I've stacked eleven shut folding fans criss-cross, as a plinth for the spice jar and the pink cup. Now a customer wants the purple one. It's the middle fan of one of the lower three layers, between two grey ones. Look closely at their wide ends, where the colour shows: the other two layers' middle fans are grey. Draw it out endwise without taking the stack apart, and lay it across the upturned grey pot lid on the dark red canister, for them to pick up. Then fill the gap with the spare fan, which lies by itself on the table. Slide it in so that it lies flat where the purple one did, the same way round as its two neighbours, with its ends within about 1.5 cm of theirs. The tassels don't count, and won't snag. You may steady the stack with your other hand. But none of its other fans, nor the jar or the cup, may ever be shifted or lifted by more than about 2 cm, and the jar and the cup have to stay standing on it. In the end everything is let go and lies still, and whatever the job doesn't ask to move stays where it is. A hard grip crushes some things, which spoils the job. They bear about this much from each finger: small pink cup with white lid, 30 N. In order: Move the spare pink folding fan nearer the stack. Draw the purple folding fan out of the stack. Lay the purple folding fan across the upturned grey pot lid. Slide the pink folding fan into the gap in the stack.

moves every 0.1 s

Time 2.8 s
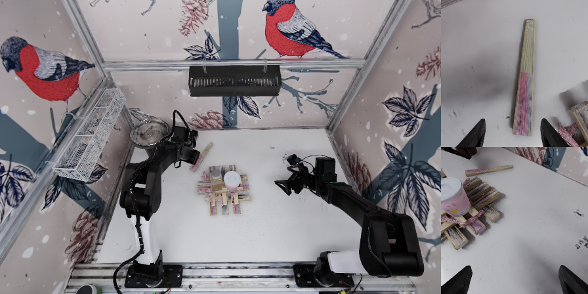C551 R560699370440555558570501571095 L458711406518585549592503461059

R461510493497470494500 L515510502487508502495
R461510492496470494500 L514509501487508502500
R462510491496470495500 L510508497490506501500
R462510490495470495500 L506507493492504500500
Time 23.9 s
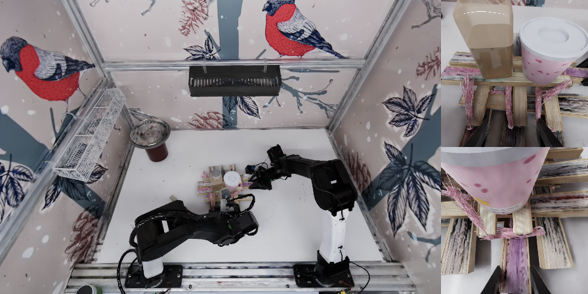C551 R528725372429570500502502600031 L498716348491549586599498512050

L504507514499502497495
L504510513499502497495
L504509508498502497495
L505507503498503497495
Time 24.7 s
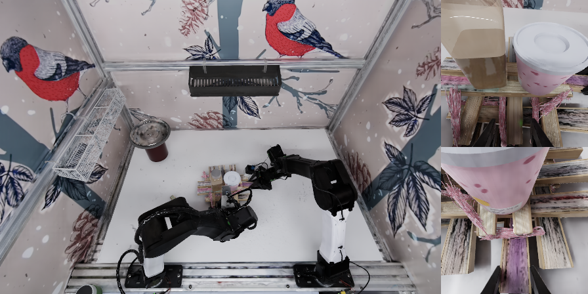C551 R528725373429570500502502600031 L499717352492548587599497511037

L500506498498501498500
L500503499
L500505499
L501506500
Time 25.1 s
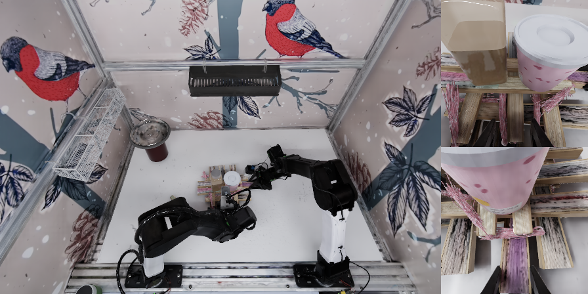C551 R528725373429570500502502600031 L499719351494550586599496510037

L501507500
L500510500
L499510500
L500509500
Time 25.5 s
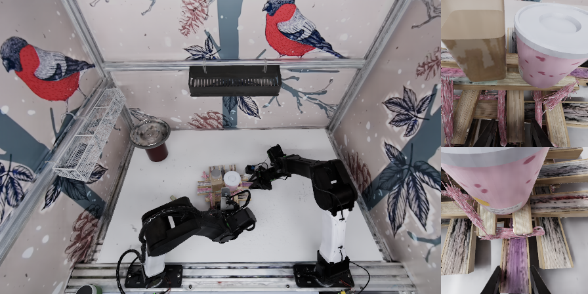C551 R528725373429570500502502600031 L499721351494550586599496510037

L500506500
L500503501
hold
hold
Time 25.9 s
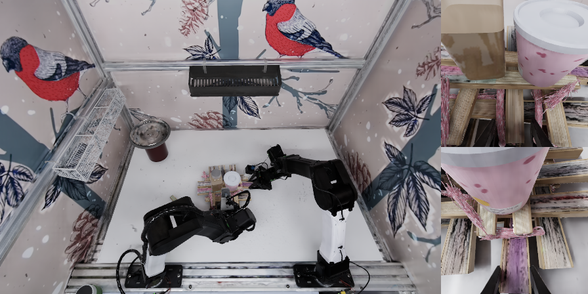C551 R528725373429570500502502600031 L500722352494550586599495510037

hold
L499501500
L499501500
L499501500
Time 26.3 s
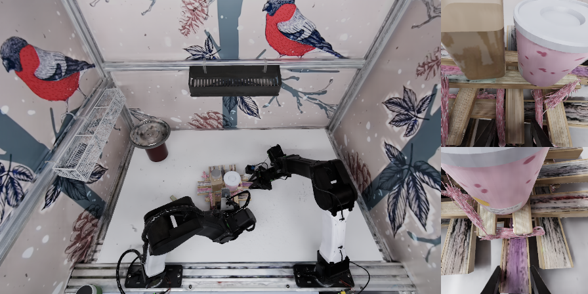C551 R528725373429570500502502600031 L499723352494550586599495510037

L499500500500500500495
L499500500500500500495
L499499500500500500495
L500499500500500500495
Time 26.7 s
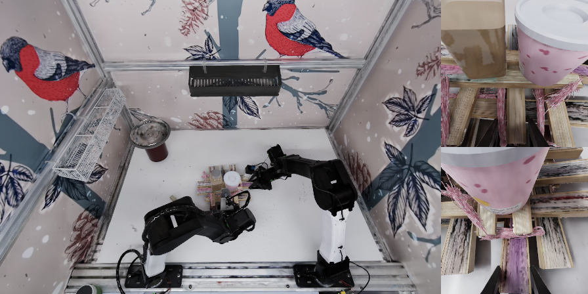C551 R528725373429570500502502600031 L499723352494550586599496510031

L500499500500500500495
L500499500500500500495
L500499500500500500495
L500499500500500500495
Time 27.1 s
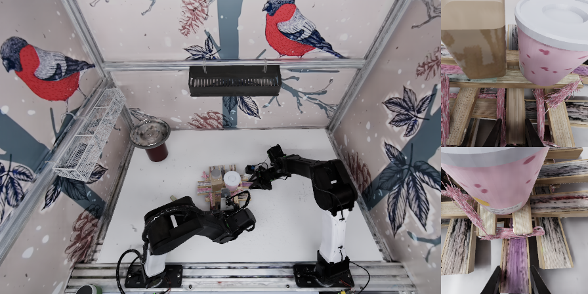C551 R528725373429570500502502600031 L499723352494550586599496510024

L500499500500500500495
L500499500500500500495
L500499500500500500495
L500499500500500500495
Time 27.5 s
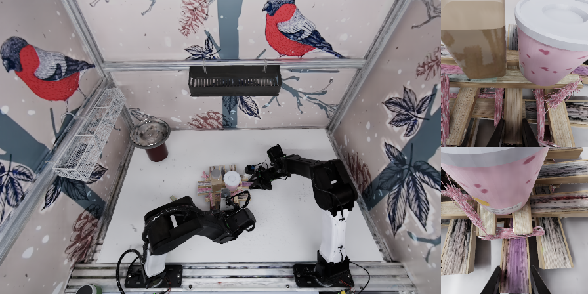C551 R528725373429570500502502600031 L499723352494550586599496510019

L500499500500500500495
L500499500500500500495
L500499500500500500508
hold
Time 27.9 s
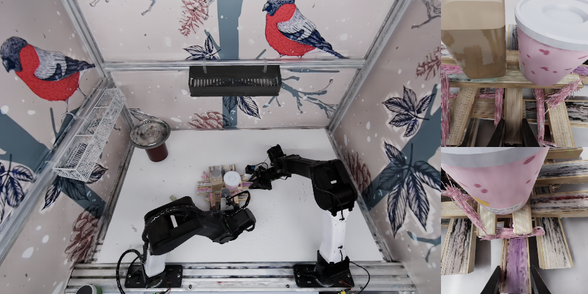C551 R528725373429570500502502600031 L499723352494550586599496510019

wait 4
R503499499499499500500
R505498499499498500500
R507498498
R509499498
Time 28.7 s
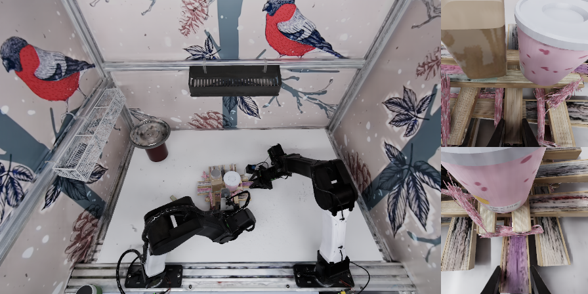C551 R529725373429570499501502600031 L499723351494551586599496510019

R510500498
R510500498498499499500
R508500499
R507500499
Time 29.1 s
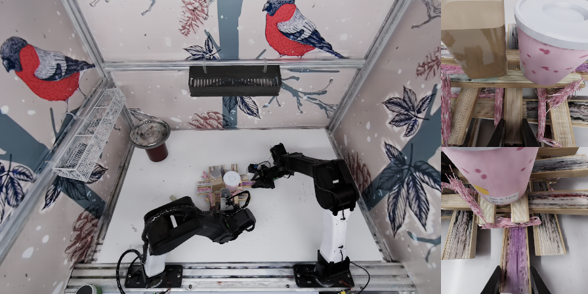C551 R532724373429571499500502600031 L499723351493551586599496510019

R505502499499500500500
R503504499
R502505499
R502504499
R502505498
R502505498
R502504499
R502504498
R502504498
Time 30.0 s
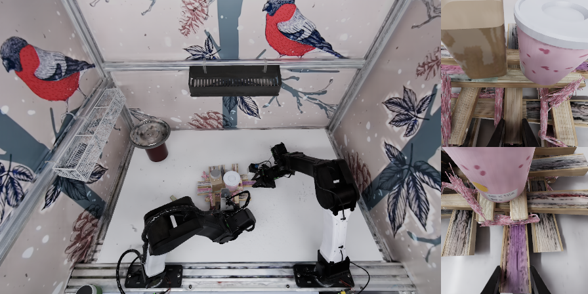C551 R533724374429571499501502600031 L499723351493551586599496510019

R501504498
R500504498
R500504497
R500504497
R500504497
R500504497
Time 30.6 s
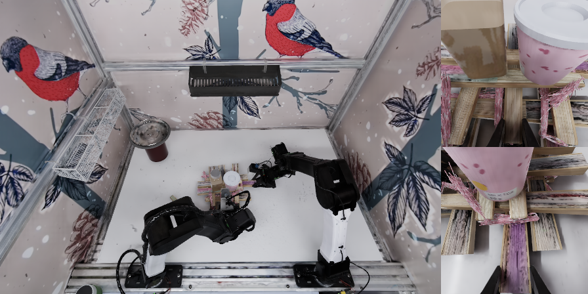C551 R533724374429571500501502600031 L499723351494551586599496510019

R499504497
R500503498
R500502498
R500501498
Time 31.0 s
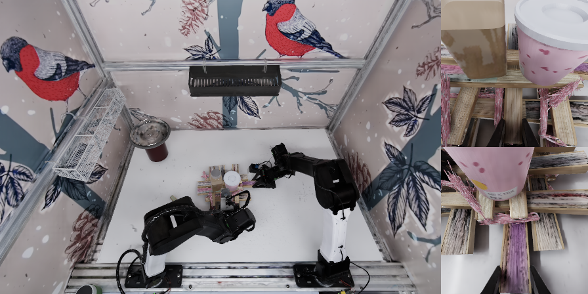C551 R533725374429571499501502600031 L499723351494551586599496510019

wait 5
R500502497
R501503495
R501503496
hold
R500499502
